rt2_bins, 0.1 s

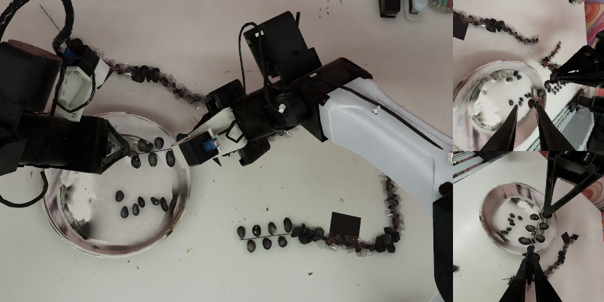R 294 -19 101, -6 73 -68, 82 43 39, 10. L 280 86 119, 22 -58 -79, -29 -81 51, 27. Camera 1 2 853, 34 -8 -94, -4 -100 7

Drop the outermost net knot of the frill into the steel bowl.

0 128 128 128 128 128 128 255 129 127 126 128 128 128 179
